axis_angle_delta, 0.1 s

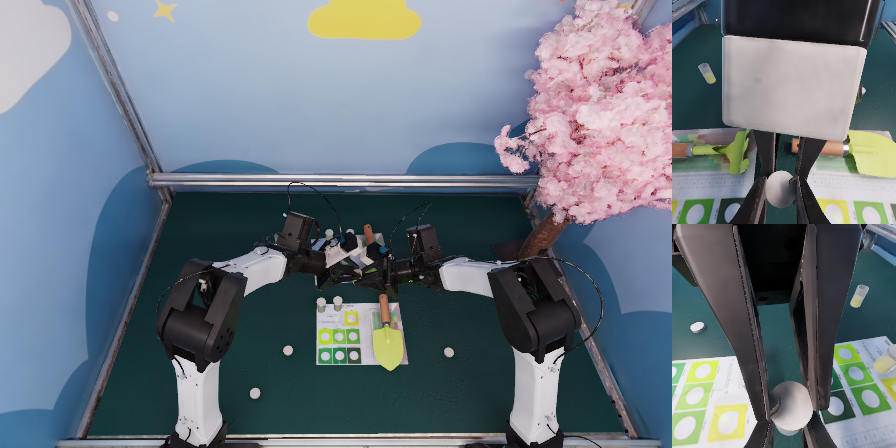R 382 -5 83, 8 91 -42, 100 -8 0, 19. L 381 8 115, 9 -88 -47, -100 -10 0, 22. Camera -129 64 895, 65 -1 -76, 0 -100 1

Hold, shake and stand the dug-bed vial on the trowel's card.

right position: 0.0 0.0 0.4; rotation: 0.44 -0.77 0.45 0.9; gripper: 0.7
left position: -0.2 0.1 -0.2; rotation: 0.46 0.86 -0.22 1.3; gripper: 1.1
